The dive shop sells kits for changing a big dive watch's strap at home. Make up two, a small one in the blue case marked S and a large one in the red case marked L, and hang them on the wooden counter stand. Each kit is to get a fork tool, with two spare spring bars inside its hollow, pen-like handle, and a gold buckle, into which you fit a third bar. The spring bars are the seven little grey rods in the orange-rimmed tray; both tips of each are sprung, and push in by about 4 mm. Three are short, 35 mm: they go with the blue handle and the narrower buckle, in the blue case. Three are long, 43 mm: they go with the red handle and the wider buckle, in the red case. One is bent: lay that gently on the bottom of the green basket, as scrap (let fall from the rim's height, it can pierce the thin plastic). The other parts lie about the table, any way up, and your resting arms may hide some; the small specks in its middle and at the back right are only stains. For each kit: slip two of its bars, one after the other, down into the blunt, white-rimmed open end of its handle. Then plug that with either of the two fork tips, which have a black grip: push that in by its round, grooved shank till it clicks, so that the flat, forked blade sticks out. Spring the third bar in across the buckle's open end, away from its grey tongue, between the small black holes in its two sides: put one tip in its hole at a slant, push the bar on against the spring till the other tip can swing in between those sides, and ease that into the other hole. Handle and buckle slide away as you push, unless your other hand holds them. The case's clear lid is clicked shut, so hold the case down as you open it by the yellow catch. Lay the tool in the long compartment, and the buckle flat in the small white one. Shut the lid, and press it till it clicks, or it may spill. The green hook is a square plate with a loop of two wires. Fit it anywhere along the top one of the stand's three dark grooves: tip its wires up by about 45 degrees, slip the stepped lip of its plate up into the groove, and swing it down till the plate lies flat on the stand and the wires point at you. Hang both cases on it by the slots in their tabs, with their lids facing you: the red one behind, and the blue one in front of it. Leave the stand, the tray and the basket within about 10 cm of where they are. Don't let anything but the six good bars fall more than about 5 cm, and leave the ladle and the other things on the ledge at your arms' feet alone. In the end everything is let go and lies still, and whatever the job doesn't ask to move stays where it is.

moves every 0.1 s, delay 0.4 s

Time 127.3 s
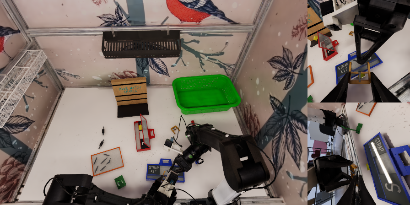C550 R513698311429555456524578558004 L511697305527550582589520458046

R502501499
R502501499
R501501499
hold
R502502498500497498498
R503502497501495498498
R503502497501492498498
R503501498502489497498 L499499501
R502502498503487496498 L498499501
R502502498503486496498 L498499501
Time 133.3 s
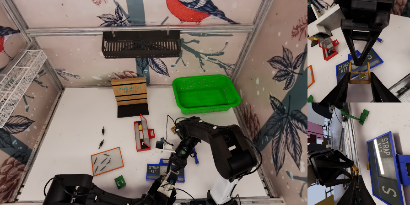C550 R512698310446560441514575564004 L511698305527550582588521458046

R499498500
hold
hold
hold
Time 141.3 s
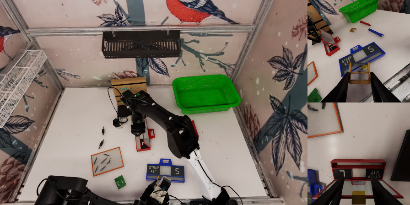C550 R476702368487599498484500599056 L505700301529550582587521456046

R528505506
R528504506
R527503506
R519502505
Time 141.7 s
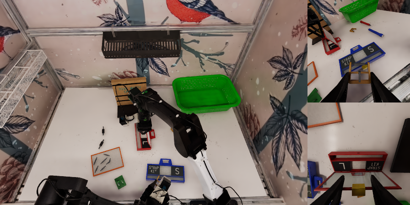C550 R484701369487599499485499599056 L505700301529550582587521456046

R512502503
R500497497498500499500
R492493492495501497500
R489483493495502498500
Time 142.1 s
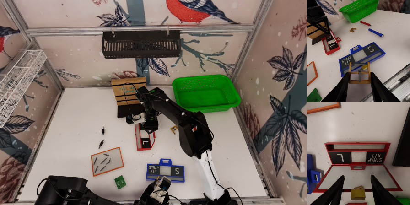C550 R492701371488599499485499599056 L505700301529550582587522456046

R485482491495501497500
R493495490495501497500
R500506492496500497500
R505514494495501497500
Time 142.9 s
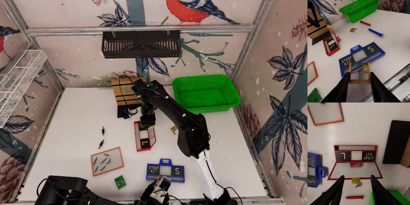C550 R487690371486599501484497599056 L505700301529550582587522456046

R504512498497501498500
R503511498497501498500
R502509500
R502507501
R501507500
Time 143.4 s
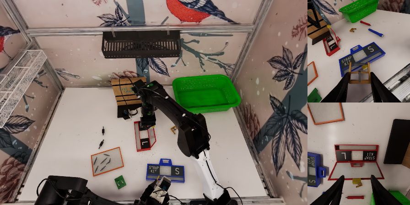C550 R487691370487599500484498599056 L505700301529550582587522456046

R501505500
R500503500
hold
hold
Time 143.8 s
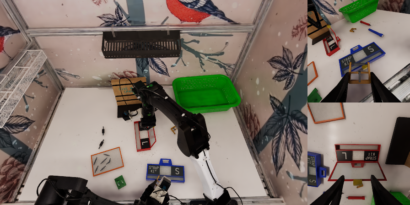C550 R487693370488599499484499599056 L505700301529550582587522456046

hold
hold
hold
R499489501502507503500 L492496508500503501490
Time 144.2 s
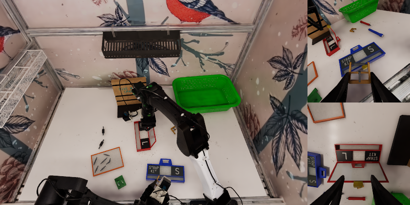C550 R487694370488599498484500599056 L505700301529550582587522456046

R498480502505514505500 L484492517499506502490
R501472503507520508494 L478488525499509503490
R504462503509523510494 L481485529498511503490
R509455506512525512493 L485485529497514503490
R512456508513525512500 L487486528497516504490
R510467508510519510500 L496491517497514503490
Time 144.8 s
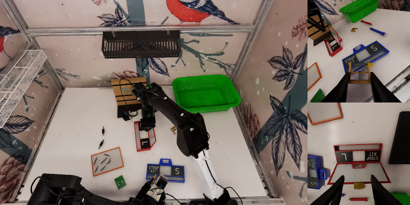C550 R488695369488599498494501600054 L498698305530550581585524453046

R512473509510518509495 L499491517497515503490
R515477509509518509495 L498492520496517503490
R516479507509517508500 L495493521496515503490
R517475510510517508500 L494489526496516502490
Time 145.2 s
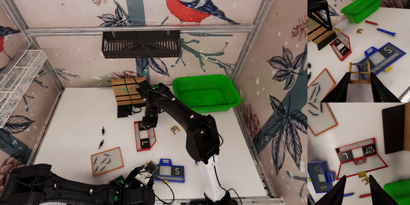C550 R491686369481598508516495599048 L489693317534553577581526447046

R517475511511517509500 L499489525495520502490
R520477510511517508500 L496491529494522502490
R515480510510513506500 L501494518495518501490
R516480511511513507493 L506496515494521500490
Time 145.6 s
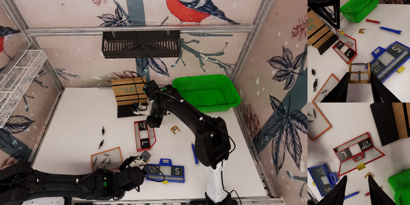C550 R497684369478597514532494595044 L484690325539558572574527438046

R519482512511514507493 L509495519493523500490
R524484510511516507500 L506491530493523499490
R528482513512518508500 L510491537493523497490
R529483515513518509500 L516496534492527496490
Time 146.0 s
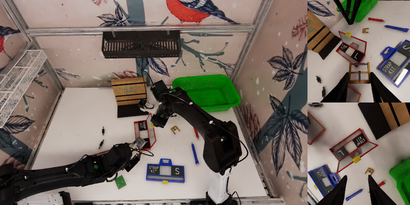C550 R502683370476595520545492589041 L479690334544563563565526429046

R527485515513517508500 L518501529491526496490
R527487517513517508495 L519506528491526495490
R527489517513517508495 L522508528491526494490
R527490518513517508500 L521510528492524493490
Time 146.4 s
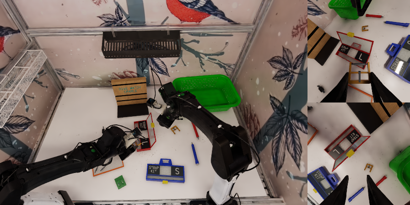C550 R511684369476593527559492580037 L474690347550569552555521419046

R529491519513517508500 L521515527492523493490
R529492521514517508500 L522518525492523492490
R528493521514516508500 L522520523491522492490
R530496523514517508500 L518520514493517492490
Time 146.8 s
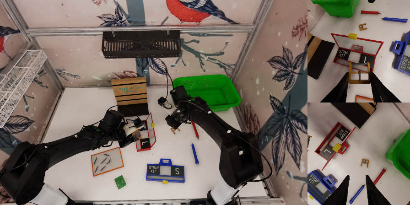C550 R522687371477591534573493568033 L476695359557574535540512409046

R530497526515517508500 L514519504496512493490
R527496525515515507500 L512515497497508493490
R526498527516515507500 L512508498498506493490
R526499530516515507500 L511505499498505493490
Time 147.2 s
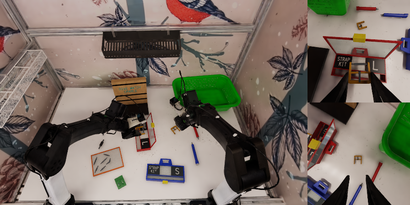C550 R532691373480589541584494554033 L479703368563575520526504403046

R526500531516515507500 L510504498498504494490
R525503532515515507500 L509504498498504494490
R521505530514513506500 L509504498498504494490
R517505528513511505500 L509504498497504494490
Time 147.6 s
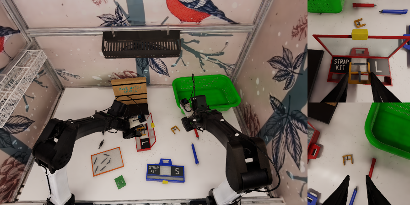C550 R542698377483586548592496539033 L479705368564575517522503403046

R514500526513509504500 L507504498497503495490
R512496525513508503500 L505502498498502496490
R508492521512506502500 L504497501500501497490
R505492517510503501500 L502496502
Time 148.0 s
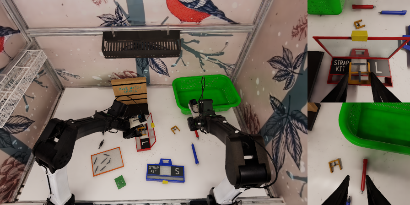C550 R550704381487583554597499525033 L480706368566574516521503402046

R503494515509502501500 L500498501
R504496513508501500500
R503498512507501500500
R503498511507501500500
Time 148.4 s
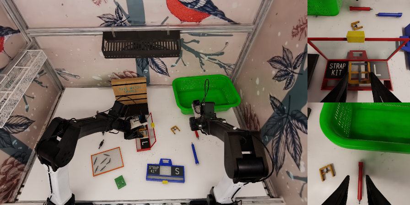C550 R553707384488580558598501519033 L482706367569572513519500402046

R502497512508501500500
R502495511508501500500
R502492512508501500500
R502489512508501500500
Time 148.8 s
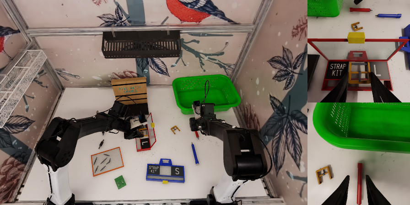C550 R553709385488580559598501518033 L482706367569571513519500402046

R502488512507501500500
R502489511507501500500
R502489511507500500500
R502490510506500500500
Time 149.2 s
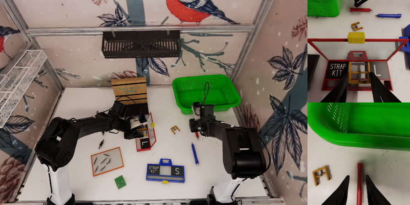C550 R553711385488580559598501518033 L482706367569571513519500402046

R502492507504500500500
R500495504
R500496502
R500497501
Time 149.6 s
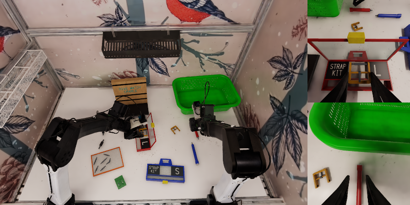C550 R554710387488577562598500518033 L482706367569571513519500402046

R500497501
R500498501
R500498501
R500498501
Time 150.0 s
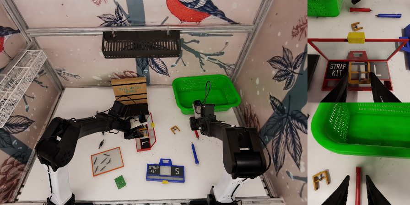C550 R554709388488576563598500518033 L482706367569571513519500402046

R500498501
R500498501
R500498501
R500498501
R500498500
R500498501
R500498500
R500498501
R500498500
R500498501
R500498500
R501504501500501500500 L492488505498497501490
R501510501500502501500 L484476510497494502490
R501517501 L477464515496491503490
R501517500 L484465515499493501490
R501522497498502502500 L489465519500494501490
R501525495497503502500 L492472523498496501490
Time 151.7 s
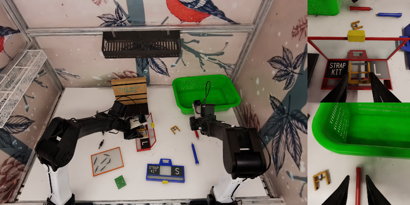C550 R554709388488576564598500518033 L480706367567573512521498402046

R501527494497503502500 L491473529497496502490
R501528493497502502500 L496489536498499501490
R501527493497502501500 L501512535496503501490
R501525493497502501500 L506529532495506501490
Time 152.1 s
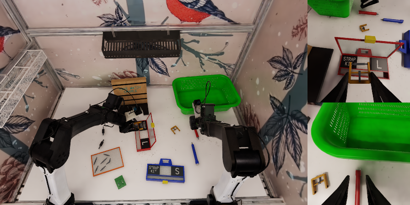C550 R554709390488574566598500517033 L475695374565574517527498404046

R500521494497502501500 L508534527497509500490
R500519493497502501500 L509528521499509498490
R500517493497502501500 L510521517501509496490
R500517492496502501500 L510517514501509496490
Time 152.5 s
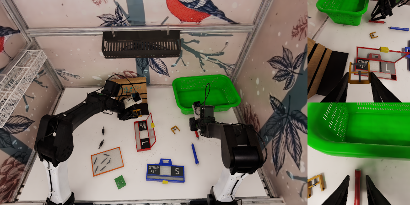C550 R554713390488574566599500517033 L475691388565574520530500405046

R500518491496502501500 L509515512501508496490
R500518491496501501500 L506512507500506497490
R500516492496501501500 L504513502499505497490
R500510495 L504513500499504497490
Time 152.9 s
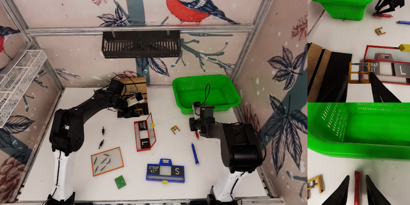C550 R554713390488574566599501517033 L476698395566574517524500403046

R500502500 L504515500499504497490
L504517500499503497490
L504519501499503497490
L504520500499503497490
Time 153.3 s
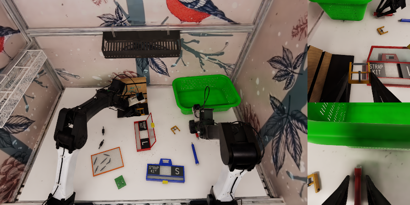C550 R554718388488576563599502516033 L477700397567573515522501402046

L503520499498503498490
L503519498498503498490
L502517497498503498490
L503515497498503498490
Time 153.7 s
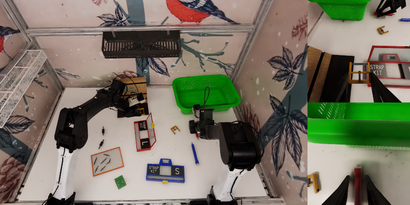C550 R554718388488576564599502515033 L477701397567572516521502402046

L502515497498503498490
L502515497498503498490
L502513497498502498490
L501509498
